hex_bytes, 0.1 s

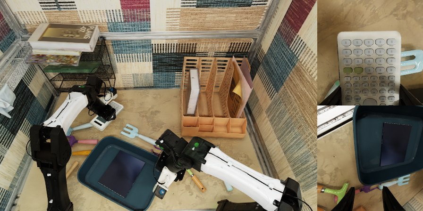R 9 723 267, -39 92 7, -83 -38 42, 44. L -265 777 580, 18 95 27, 83 0 -56, 78. Camera 899, -1 78 63, 100 1 0

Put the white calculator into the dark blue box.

80A81D7F87F88037FA8728008008008008008005C8
